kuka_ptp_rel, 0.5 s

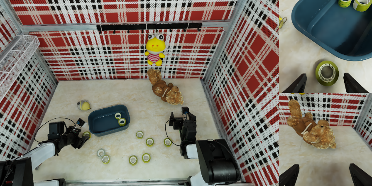R joints 3 89 16 59 5 -2, 383 -299 113, 97 -4 -24, -3 -100 4, 86. L joints 6 77 25 -3 27 37, 298 262 43, 57 -38 -73, -61 -79 -6, 64. Camera -101 -70 904, 63 1 -78, -1 -100 -1

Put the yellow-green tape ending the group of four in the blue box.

L: PTP_REL {A1 -0.55, A2 5.58, A3 2.40, A4 -0.41, A5 -0.04, A6 -0.15}
L: GRIP(64.3)
